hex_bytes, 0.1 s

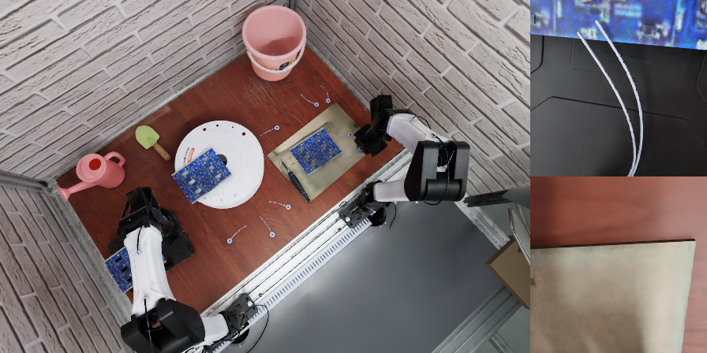R 364 900 312, 0 100 0, 60 0 -80, 16. L -295 840 12, -6 100 -6, -68 0 73, 24. Camera 918, 0 98 22, 100 0 0

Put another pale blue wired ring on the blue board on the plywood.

800800800800800800DF380C7F87A3800800800BDB
